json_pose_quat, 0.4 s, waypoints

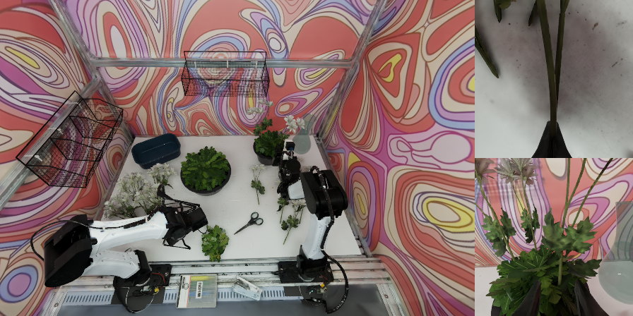R 494 -265 167, 100 2 6, 2 -100 -8, 31. L 153 194 42, 35 26 -90, 64 -77 3, 3. Camera -145 -34 857, 64 -2 -77, -2 -100 1
{"right": {"position": [0.494, -0.265, 0.167], "rotation": [0.034, -0.687, 0.020, -0.726], "gripper": 0.031}, "left": {"position": [0.153, 0.194, 0.042], "rotation": [0.064, -0.916, -0.334, -0.213], "gripper": 0.003}}

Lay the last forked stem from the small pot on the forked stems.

{"right": {"position": [0.494, -0.269, 0.161], "rotation": [0.032, -0.690, 0.027, -0.723]}, "left": {"position": [0.149, 0.202, 0.028], "rotation": [0.068, -0.923, -0.333, -0.183], "gripper": 0.001}}
